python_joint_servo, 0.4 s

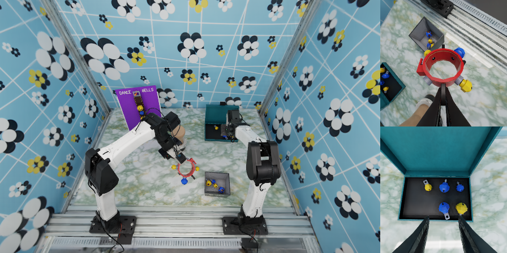R joints 4 111 79 -23 3 4, 494 -277 90, 58 -1 -82, -2 -100 -1, 52. L joints -39 109 106 -80 28 101, 247 5 192, -23 -42 -88, -64 74 -18, 8. Camera -110 -53 880, 63 1 -78, 1 -100 0
right.servo_j([0.074, 1.934, 1.383, -0.397, 0.047, 0.078])
right.gripper.move(0.052)
left.servo_j([-0.680, 1.908, 1.853, -1.402, 0.483, 1.761])
left.gripper.move(0.008)

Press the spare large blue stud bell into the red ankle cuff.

right.servo_j([0.094, 2.081, 1.553, -0.386, 0.159, 0.201])
right.gripper.move(0.053)
left.gripper.move(0.000)
